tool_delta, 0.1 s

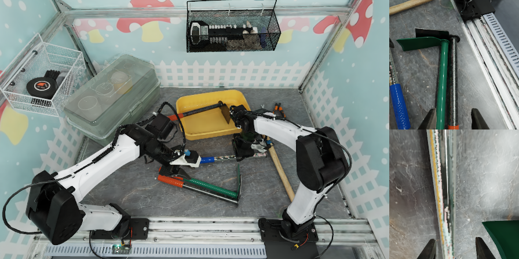R 186 776 407, -9 100 -4, 9 -3 -100, 37. L -19 658 277, 70 68 -24, -30 -2 -95, 34. Camera 829, 0 82 57, 100 0 0

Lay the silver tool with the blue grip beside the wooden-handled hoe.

R497486520505496498499 L500500500500500500501
